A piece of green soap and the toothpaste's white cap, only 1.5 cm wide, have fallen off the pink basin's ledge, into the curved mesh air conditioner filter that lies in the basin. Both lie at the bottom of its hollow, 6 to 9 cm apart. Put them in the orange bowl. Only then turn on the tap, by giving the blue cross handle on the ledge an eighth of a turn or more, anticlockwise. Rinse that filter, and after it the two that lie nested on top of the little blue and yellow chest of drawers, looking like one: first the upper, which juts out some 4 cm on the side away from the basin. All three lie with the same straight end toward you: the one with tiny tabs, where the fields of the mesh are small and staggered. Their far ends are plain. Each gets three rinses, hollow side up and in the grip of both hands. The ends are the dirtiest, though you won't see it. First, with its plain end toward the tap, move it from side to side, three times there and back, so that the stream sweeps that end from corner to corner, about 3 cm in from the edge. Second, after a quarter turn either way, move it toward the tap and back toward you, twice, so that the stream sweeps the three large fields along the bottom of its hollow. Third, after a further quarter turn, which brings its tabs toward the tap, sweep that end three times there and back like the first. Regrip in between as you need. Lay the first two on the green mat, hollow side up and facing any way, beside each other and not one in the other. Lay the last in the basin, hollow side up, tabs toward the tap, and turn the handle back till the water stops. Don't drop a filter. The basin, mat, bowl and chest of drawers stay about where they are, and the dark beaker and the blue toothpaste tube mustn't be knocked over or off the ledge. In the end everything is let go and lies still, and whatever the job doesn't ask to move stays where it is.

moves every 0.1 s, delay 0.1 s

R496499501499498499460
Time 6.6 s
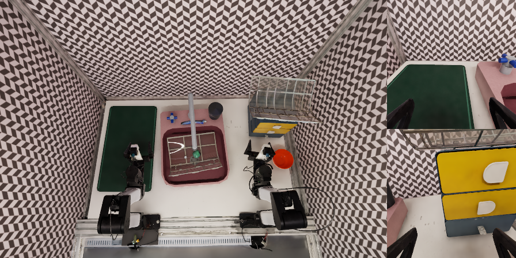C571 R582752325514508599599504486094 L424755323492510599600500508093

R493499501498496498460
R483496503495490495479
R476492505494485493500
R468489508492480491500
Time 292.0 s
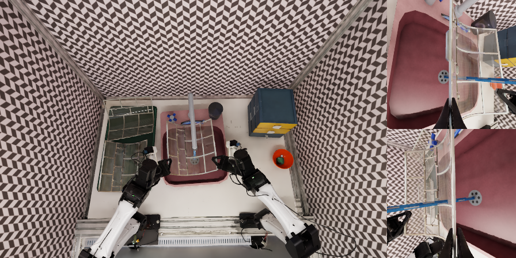C571 R519742303430559541563577496002 L469738297545564563574434514000

R495493538504500502499 L499493536503502501500
R499494508504500502499 L502494506503502501500
R502494481504500502499 L505495479503502501500
R505494464503500502499 L506495462
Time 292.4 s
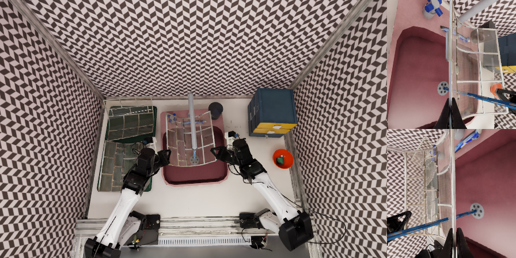C571 R518742311430558541563578497002 L468737306545563563575435513000

R505498468 L504499466
R505501466 L504503465
R506507464 L505508463496500501500
R507509455496501500499 L506511454495500501500
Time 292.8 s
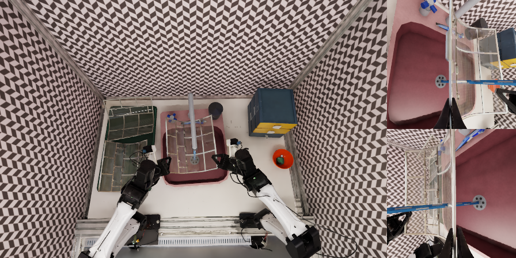C571 R519739301429555544562578502002 L469734296545560567575434509000

R505507465497501500499 L504508463496500501500
R505507465497501501499 L504508464496500501500
R505509463496501501499 L505510462495500502500
R506510457496501501499 L506511456495500502500
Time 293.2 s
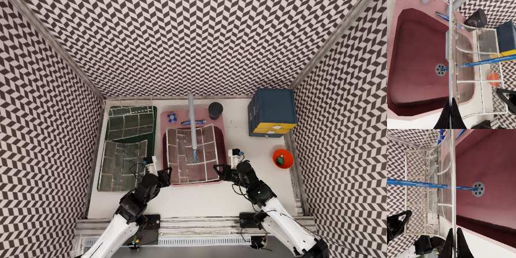C571 R521739289429555544562578502002 L470734284545560567575434509000

R505507466497501500499 L504508464496500501500
R503508471497501500499 L502509469496499501500
R503509476496501500499 L502509473496499501500
R504510477496501500499 L502509475496499501500
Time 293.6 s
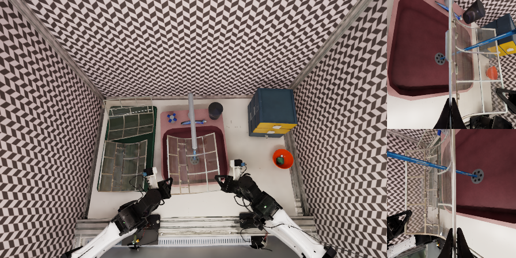C571 R522738278429555544562578502002 L472734272546559567574433508000

R503509481497501500499 L502508479496499501500
R502509485497501500499 L501507483496499502500
R501509488 L500507485496499502500
R501508490 L500506488497499502500
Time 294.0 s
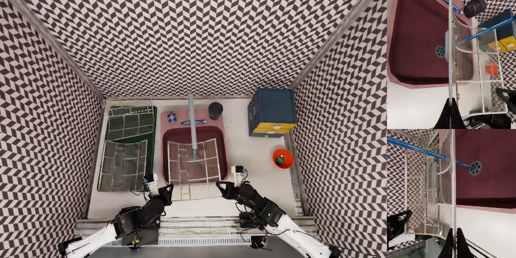C571 R523739271430556543563578501002 L473735266546560566574433509000

R500507491 L500504488
R500506491 L500503489
R500505491 L499502489
R499505494 L499502492
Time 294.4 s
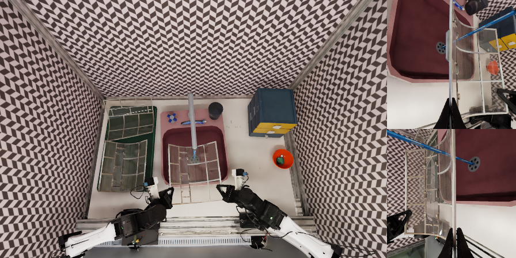C571 R523739268430557543563577501002 L473736263546560565574433510000

R499505497 L498501495
R498505500 L498501497
R498504501 L498501497
R498504501 L498501497
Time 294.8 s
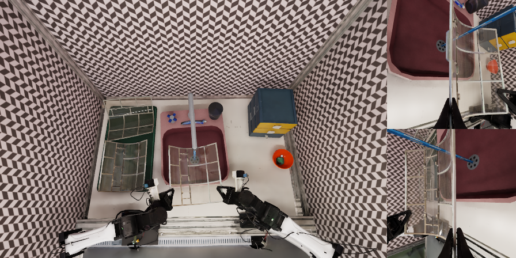C571 R524740267430557543564577500002 L473736262546561565574433510001

R498504501 L498501498
R498503501 L499500498
R499501501
hold
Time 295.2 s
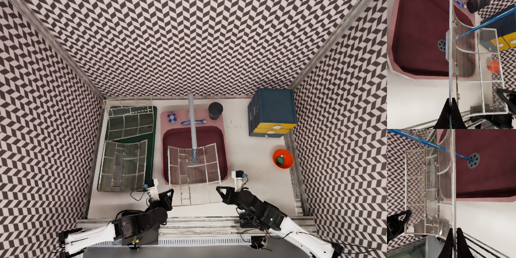C571 R523741267429557542563578500002 L473736261545562565574434511001

hold
hold
hold
R500500501500501500540
R500500501500501500540
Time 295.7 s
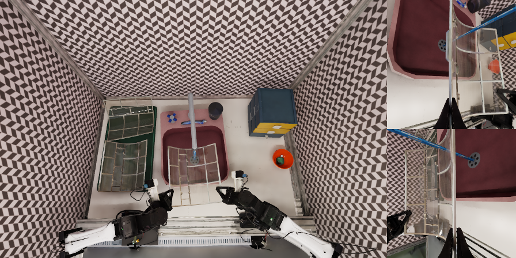C571 R523741267429556542562579499009 L473736261545562564575435511001

R501501501501500500536
R503504499500500498511 L500495504501498496500
R503506499500500497505 L500494504501497495500
R503507499499500496500 L501494503501498495500
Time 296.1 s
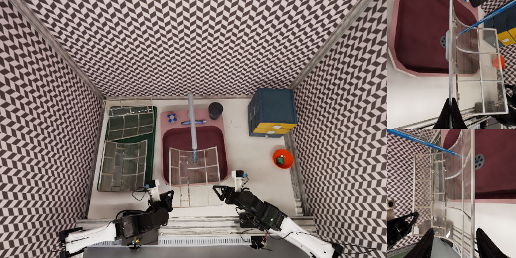C571 R522739267427553543559581500051 L473738260544565562578438509001

R503507498499499497500 L501495503501498496500
R502507498499499497500 L501496503501498497500
R506502495 L501497503
R510497492 L500499502
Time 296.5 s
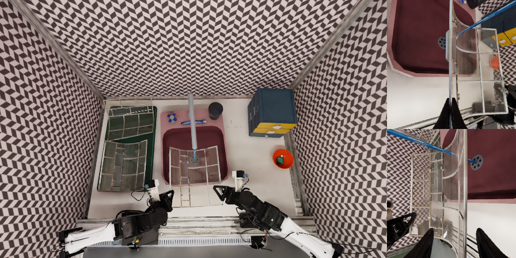C571 R523739267428554544560580500051 L473736260546563563576435509001

R519487485
R526477480
R521476484
R518479488 L498501502501501500500
